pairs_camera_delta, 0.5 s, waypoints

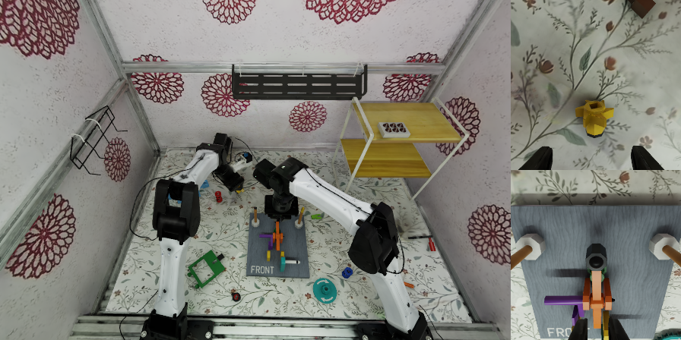R 79 160 793, -1 63 78, 100 4 -3, 19. L -81 52 951, 30 44 85, 60 60 -53, 57. Camera 833, -1 -65 -76

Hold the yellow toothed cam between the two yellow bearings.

R: position x=+0 y=+0 z=+0 grip=-1 | L: position x=+1 y=+7 z=+9 rotation rx=-1.0 ry=-1.4 rz=+0.6 grip=+1
